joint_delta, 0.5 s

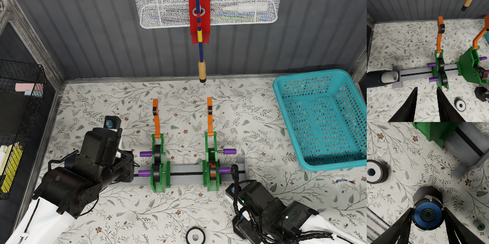R joints 41 72 37 -34 0 -1, 188 -128 63, 24 23 -94, 70 -72 0, 57. L joints -25 69 67 -50 -11 -16, 303 197 242, 62 -9 -78, -11 -99 3, 33. Camera -16 -7 924, 53 7 -85, 2 -100 -7

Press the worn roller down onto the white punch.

R496541459571499499496 L500500500500500499501
